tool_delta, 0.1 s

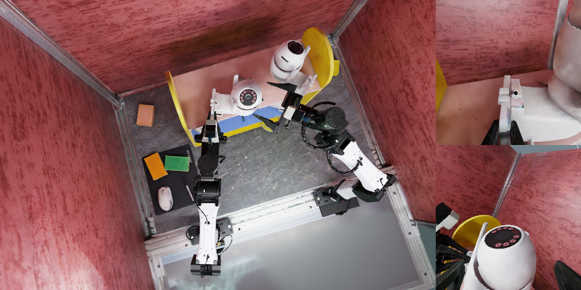R 130 758 244, -93 -19 31, 36 -40 84, 90. L -22 874 229, 6 2 100, 100 1 -6, 9. Camera 1328, 0 99 15, 100 0 0

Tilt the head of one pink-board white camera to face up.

R493500522499498500501 L500500500500500500491
